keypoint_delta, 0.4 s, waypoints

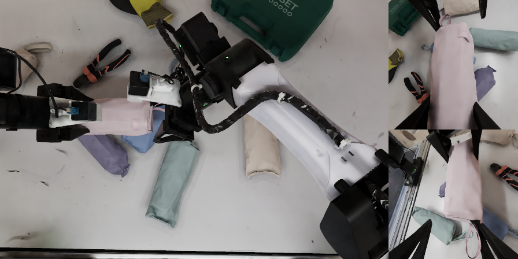R -68 611 150, -67 69 -25, -6 29 95, 77. L -207 620 160, 62 77 15, 0 19 -98, 50. Camera 737, 0 98 21, 100 0 0

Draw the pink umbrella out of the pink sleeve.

R478501502501507509504501502 L502500499500492539500507461
